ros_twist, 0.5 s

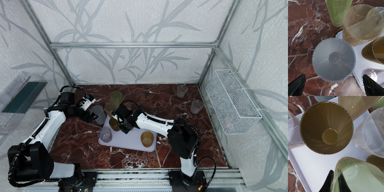R 278 59 101, 28 34 -90, 82 -58 4, 10. L 342 272 159, 47 -34 -82, -59 -81 0, 95. Camera -118 -60 883, 64 -1 -77, -1 -100 0

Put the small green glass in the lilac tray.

right_twist: {linear: {x: -0.006, y: -0.009, z: -0.044}, angular: {x: -0.03, y: 0.04, z: 0.00}}
right_gripper: {position: 0.004}
left_twist: {linear: {x: 0.040, y: -0.038, z: -0.058}, angular: {x: 0.00, y: 0.06, z: -0.02}}
left_gripper: {position: 0.095}
